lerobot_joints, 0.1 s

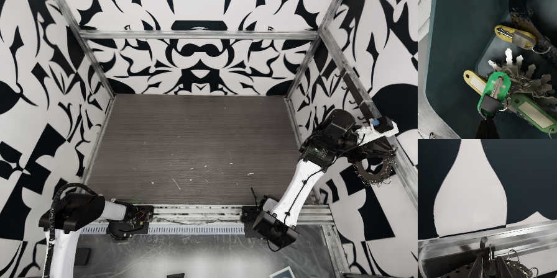R joints -36 55 73 -21 69 1, 89 -556 464, -26 -97 -1, -97 26 2, 13. L joints 175 98 69 -52 -29 25, -333 263 94, -16 -46 -87, 43 76 -48, 2. Camera -189 -33 964, 53 -2 -85, 0 -100 2
{"right_j1.pos": -36.3, "right_j2.pos": 55.2, "right_j3.pos": 73.1, "right_j4.pos": -20.6, "right_j5.pos": 68.7, "right_j6.pos": 0.9, "right_grip.pos": 14, "left_j1.pos": 174.9, "left_j2.pos": 97.6, "left_j3.pos": 68.9, "left_j4.pos": -52.2, "left_j5.pos": -29.0, "left_j6.pos": 24.6, "left_grip.pos": 2}

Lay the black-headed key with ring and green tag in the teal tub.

{"right_j1.pos": -35.9, "right_j2.pos": 55.0, "right_j3.pos": 73.2, "right_j4.pos": -20.5, "right_j5.pos": 69.0, "right_j6.pos": 0.3, "right_grip.pos": 15, "left_j1.pos": 174.6, "left_j2.pos": 98.7, "left_j3.pos": 68.8, "left_j4.pos": -51.0, "left_j5.pos": -28.9, "left_j6.pos": 24.6, "left_grip.pos": 0}
